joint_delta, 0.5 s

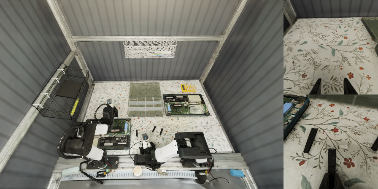R joints 90 112 47 -5 55 65, 131 30 14, 81 20 -55, 25 -97 1, 9. L joints -9 86 21 41 -15 -3, 377 287 89, 91 11 -41, 9 -99 -6, 32. Camera -133 43 876, 63 0 -78, -1 -100 -1

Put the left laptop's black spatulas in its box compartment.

R485423461533491467491 L347332445332358402496
